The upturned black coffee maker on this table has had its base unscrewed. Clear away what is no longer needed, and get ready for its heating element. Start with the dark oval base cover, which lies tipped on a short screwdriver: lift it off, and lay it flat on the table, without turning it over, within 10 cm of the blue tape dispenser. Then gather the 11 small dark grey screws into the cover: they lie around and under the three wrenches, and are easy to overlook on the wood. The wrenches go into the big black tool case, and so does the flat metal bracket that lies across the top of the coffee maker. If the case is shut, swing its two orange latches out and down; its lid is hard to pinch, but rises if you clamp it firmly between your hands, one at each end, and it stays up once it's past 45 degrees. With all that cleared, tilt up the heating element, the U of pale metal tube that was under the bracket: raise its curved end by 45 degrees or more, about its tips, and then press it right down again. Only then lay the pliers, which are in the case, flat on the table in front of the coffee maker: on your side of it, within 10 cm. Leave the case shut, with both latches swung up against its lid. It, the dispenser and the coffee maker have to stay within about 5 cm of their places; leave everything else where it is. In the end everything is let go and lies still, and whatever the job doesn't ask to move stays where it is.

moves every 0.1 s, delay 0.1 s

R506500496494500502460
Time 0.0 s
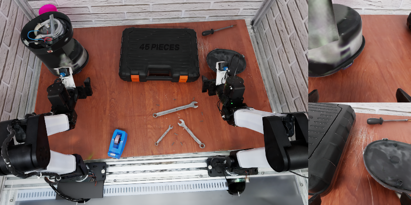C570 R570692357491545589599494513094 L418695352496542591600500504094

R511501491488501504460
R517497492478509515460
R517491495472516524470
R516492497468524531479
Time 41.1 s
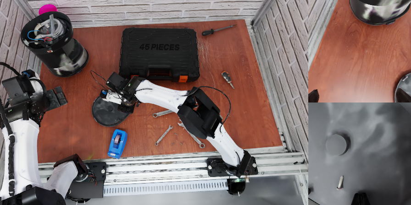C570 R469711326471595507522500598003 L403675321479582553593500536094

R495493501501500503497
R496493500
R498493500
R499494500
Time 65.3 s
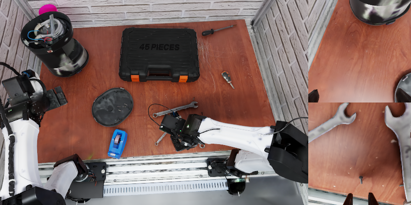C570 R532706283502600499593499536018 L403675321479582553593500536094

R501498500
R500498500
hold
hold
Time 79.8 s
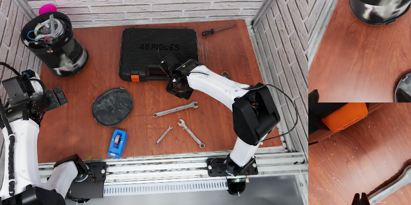C570 R527699338504599516590504457002 L403675321479582553593500536094

R416494499509459500498
R415491500510458500498
R415490501511458499498
R414490501512461499498
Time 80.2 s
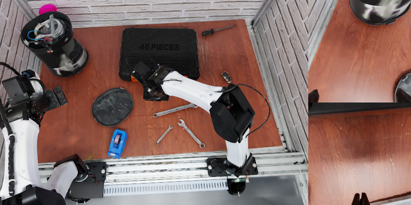C570 R501700335496598521600504498002 L403675321479582553593500536094

R415491499512463498498
R424505497510470498498
R433518498508477499498
R461527497505486498498
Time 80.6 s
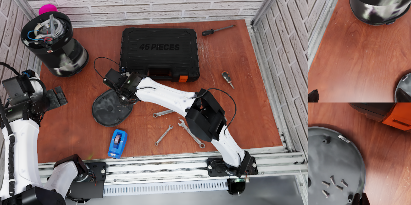C570 R474701334488595529594502534002 L403675321479582553593500536094

R482529498502492498498
R493514499502496500498
R492501501502498502498
R491497502502499503498
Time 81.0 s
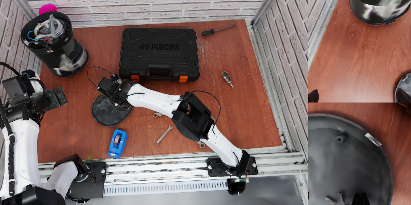C570 R470710332489595528591498542002 L403675321479582553593500536094

R492496501502499503498
R492496501502499503498
R492496501502499502498
R494497500
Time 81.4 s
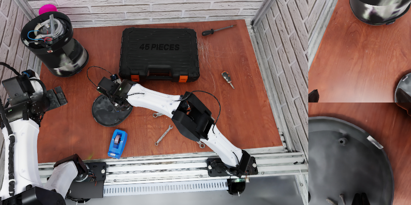C570 R469710333488595529591498542003 L403675321479582553593500536094

R495497499
R495498499
R495498499
R496498499
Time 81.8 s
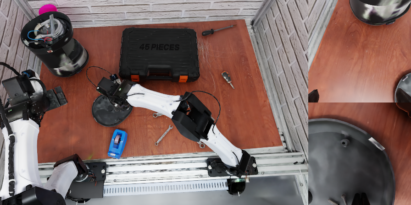C570 R468710332488595530590498543003 L403675321479582553593500536094

R498498500
hold
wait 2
R500500501500501500517
R500500501500501500517
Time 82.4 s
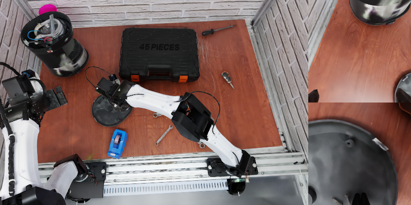C570 R467709332487594530590499543004 L403675321479582553593500536094

R500500500500501500513
hold
R502501499
R502501499
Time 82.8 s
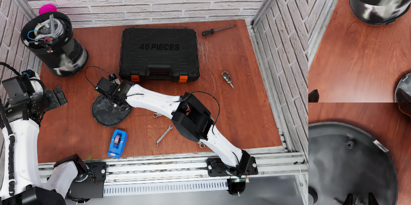C570 R467709333487594531590499543018 L403675321479582553593500536094

R503489498
R504478497498500500500
R523469492498494498500
R539461488498488498500
R563466481497480495500
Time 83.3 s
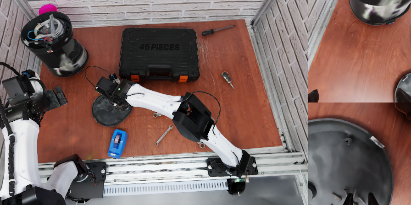C570 R470708331490595529589496545018 L403675321479582553593500536094

R571469480496474495500
R575478481495468495500
R575487479494463493500
R575492475492459493500
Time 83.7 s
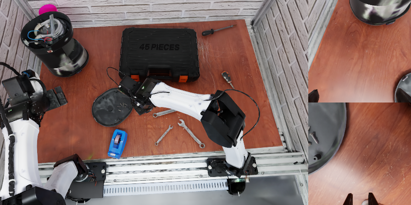C570 R496701324495598522577490564018 L403675321479582553593500536094

R574492473491457493500
R574491473491456495500
R575492472490456496500
R577494469490457496500
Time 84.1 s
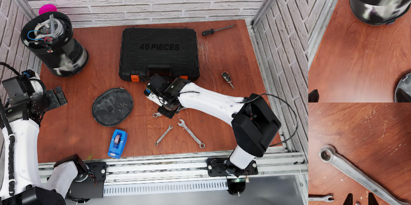C570 R521701319499599513548490587018 L403675321479582553593500536094

R577496468489458497500
R573501469491462498500
R568505472492465500500
R546514475493474501500
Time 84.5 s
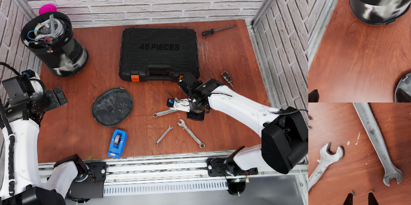C570 R547700313502600505517494598018 L403675321479582553593500536094

R525521479494481502500
R506517485496487503500
R499510491497492504500
R496503494498496504500
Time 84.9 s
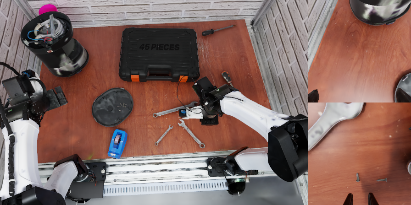C570 R558705309504600502500498600018 L403675321479582553593500536094

R497502493497498504500
R498502491497499504500
R498502491497499504500
R499502491497499503500
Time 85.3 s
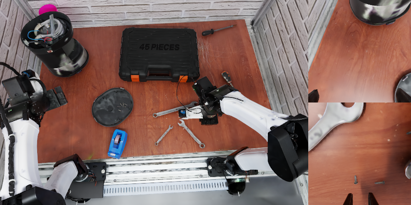C570 R557706309502600502498498600018 L403675321479582553593500536094

R500500494
R500498497
R500498498
R501498498
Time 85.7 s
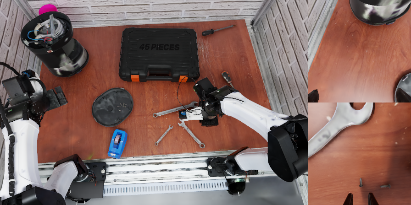C570 R557706308500600500497500600018 L403675321479582553593500536094

R501500498
R501500498
hold
hold
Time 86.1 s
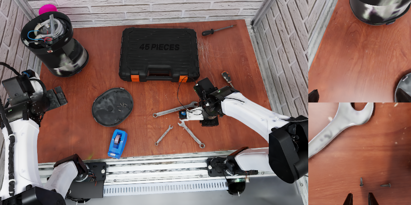C570 R557706308500600500497500600018 L403675321479582553593500536094

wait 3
R499506503
R497511505501501500500
R497515505
R498516505
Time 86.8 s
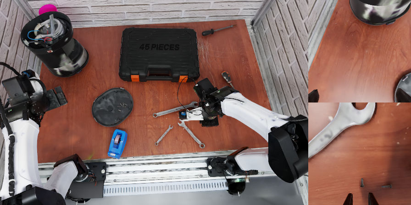C570 R557707307500600499497501600018 L403675321479582553593500536094

R498514505
R498512505
R498510505
R498510504
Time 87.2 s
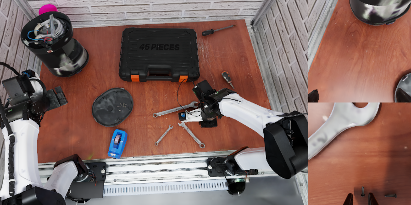C570 R557710307500600499497501600018 L403675321479582553593500536094

R498509504500501500500
R499508503
R499506503
R499504503
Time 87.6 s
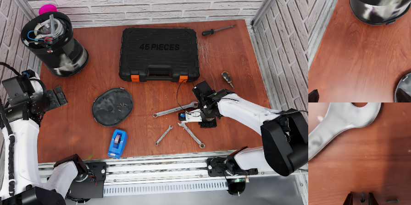C570 R557712307500600499497501600018 L403675321479582553593500536094

R499504502
R499504502
R499504501
R499502501
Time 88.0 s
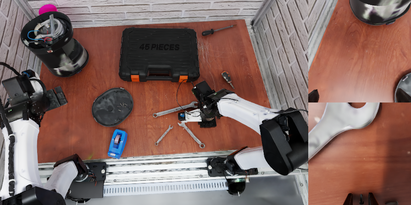C570 R557712308500600499497501600018 L403675321479582553593500536094

hold
hold
R500501501500500500481
R500501501500500500481
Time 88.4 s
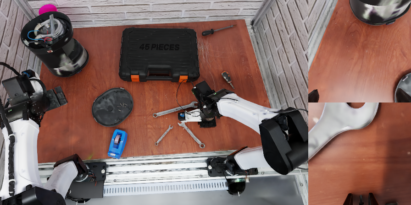C570 R557713308500600500498500600012 L403675321479582553593500536094

R500501499500500499494
R500501498
R501501498
R501501498
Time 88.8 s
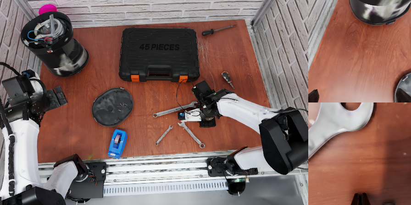C570 R556713308500600500498500600004 L403675321479582553593500536094

R501501498
R501501498
hold
hold
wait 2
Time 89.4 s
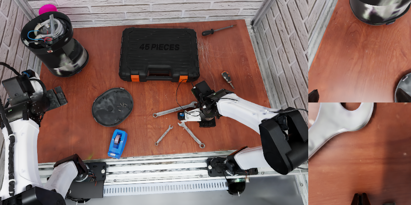C570 R556713308500600501498499600004 L403675321479582553593500536094

R501501498
hold
R502487495497500499497
R503473491495500499497
R479459500498501502497
R452449515503503507497
R423458526507505512497
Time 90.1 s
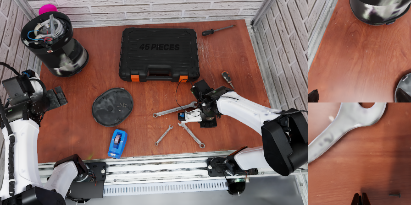C570 R554707307502600497497503600004 L403675321479582553593500536094

R412474528506509515497
R410489523502512516497
R408492525502514518497
R403488530504515520497
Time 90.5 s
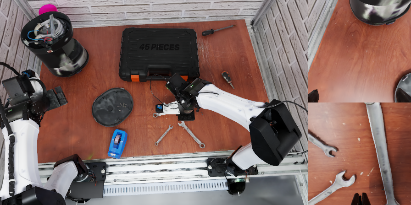C570 R529702313492600500500500600004 L403675321479582553593500536094

R399485532505515522497
R399485531504514521497
R401485530503513521497
R401484530503512520497
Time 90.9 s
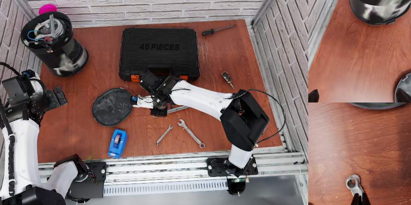C570 R500702319479598504511498599004 L403675321479582553593500536094

R401484530503512520497
R406492528503510518497
R412501527502508517497
R442513519501506512497
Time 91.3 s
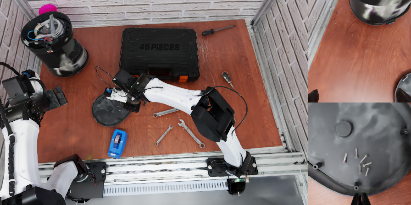C570 R471704326466594508520499598004 L403675321479582553593500536094

R468519512501504508497
R486508507501503506497
R488496508502501507497
R490495507502501506497
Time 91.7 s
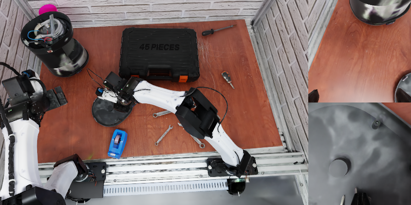C570 R463710327463593508524501597004 L403675321479582553593500536094

R491495506502500505497
R492496506502500505497
R492495506502500505497
R493496505501500504497
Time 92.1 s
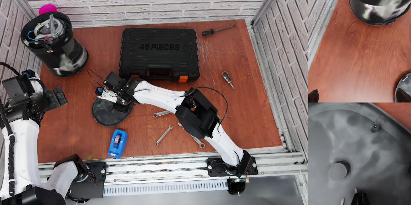C570 R462710328462592509525501597004 L403675321479582553593500536094

R495496504
R497497503
R498497503
R499498503
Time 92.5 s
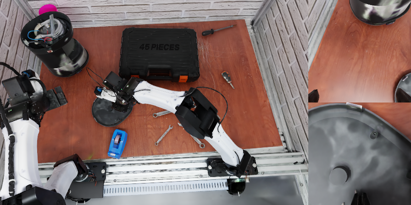C570 R460710328459591510524501597004 L403675321479582553593500536094

R499498502
R499497502
R498497501
R498496502
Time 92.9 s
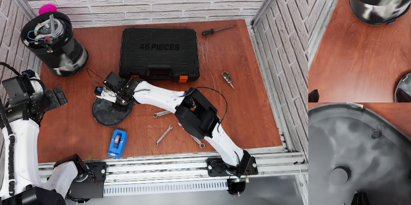C570 R460710328459591509524501597004 L403675321479582553593500536094

R499497501
hold
hold
hold
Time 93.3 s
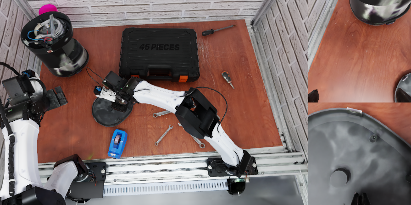C570 R460709328459590510524501597004 L403675321479582553593500536094

R501500499500500499516
R501500500500500499516
R501500500500500500512
hold
hold
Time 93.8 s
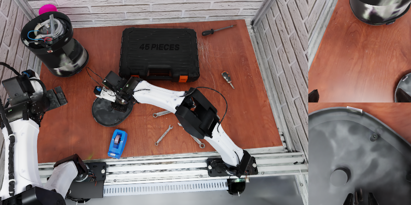C570 R460709328459591509524501597018 L403675321479582553593500536094

hold
R503488499500500499500
R506476498
R529468495497506497500
R550460493495512497500
R574463491492520496500
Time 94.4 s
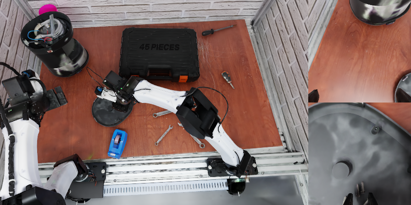C570 R464708327463592507526503597018 L403675321479582553593500536094

R585470491490525495500
R589482488489530493500
R590492484487532490500
R591496482487534488500
